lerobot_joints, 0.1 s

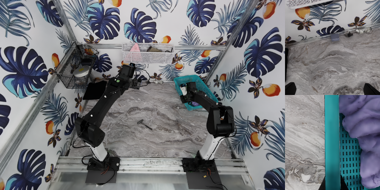R joints 4 109 80 -29 6 -16, 474 -289 91, 52 -7 -85, 24 -95 22, 13. L joints -25 98 106 -47 -14 -3, 451 142 313, 77 -8 -63, -20 -97 -12, 93. Camera -125 63 881, 63 0 -78, 1 -100 1
{"right_j1.pos": 4.1, "right_j2.pos": 108.5, "right_j3.pos": 79.5, "right_j4.pos": -28.9, "right_j5.pos": 6.1, "right_j6.pos": -15.7, "right_grip.pos": 14, "left_j1.pos": -24.9, "left_j2.pos": 98.5, "left_j3.pos": 105.7, "left_j4.pos": -47.2, "left_j5.pos": -14.0, "left_j6.pos": -3.3, "left_grip.pos": 99}

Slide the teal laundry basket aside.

{"right_j1.pos": 2.5, "right_j2.pos": 111.0, "right_j3.pos": 83.1, "right_j4.pos": -30.7, "right_j5.pos": 9.1, "right_j6.pos": -9.6, "right_grip.pos": 0, "left_j1.pos": -24.9, "left_j2.pos": 98.5, "left_j3.pos": 105.7, "left_j4.pos": -47.2, "left_j5.pos": -14.0, "left_j6.pos": -3.3, "left_grip.pos": 99}
